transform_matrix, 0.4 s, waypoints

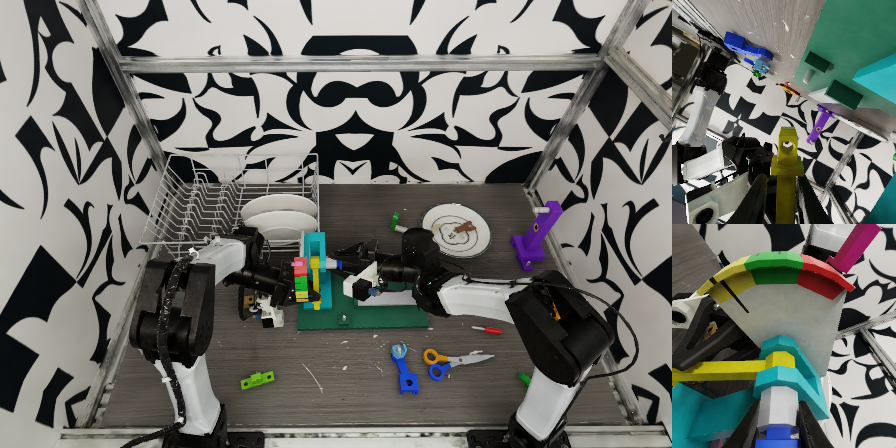R 327 63 193, 19 97 -12, 49 1 87, 26. L 290 109 126, -14 -93 -33, 87 4 -49, 20. Camera -125 73 887, 63 -2 -78, -1 -100 1
right matrix: -0.853 0.486 0.192 0.327 0.227 0.013 0.974 0.063 0.471 0.874 -0.121 0.193; gripper: 0.026
left matrix: -0.466 0.873 -0.143 0.290 0.357 0.037 -0.933 0.109 -0.810 -0.486 -0.329 0.126; gripper: 0.020

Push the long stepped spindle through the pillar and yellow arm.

right matrix: -0.853 0.485 0.192 0.327 0.226 0.013 0.974 0.063 0.470 0.874 -0.121 0.193; gripper: 0.011
left matrix: -0.464 0.867 -0.182 0.281 0.377 0.007 -0.926 0.131 -0.801 -0.499 -0.330 0.136; gripper: 0.019
